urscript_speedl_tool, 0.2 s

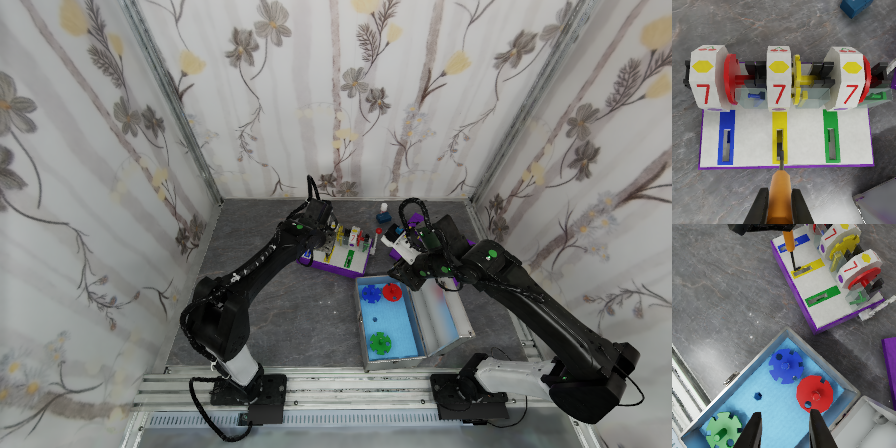R 158 616 354, -49 80 36, 66 7 75, 30. L -33 707 512, 21 81 55, 95 -4 -31, 15. Camera 901, 1 77 63, 100 -1 0

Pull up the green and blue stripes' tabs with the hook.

speedl(in_tool([0.000, 0.000, 0.000, 0.00, 0.00, 0.00]), a=5) # right
rq_move(176) # right
speedl(in_tool([-0.002, 0.002, 0.004, 0.01, -0.01, 0.00]), a=5) # left
rq_move(255) # left
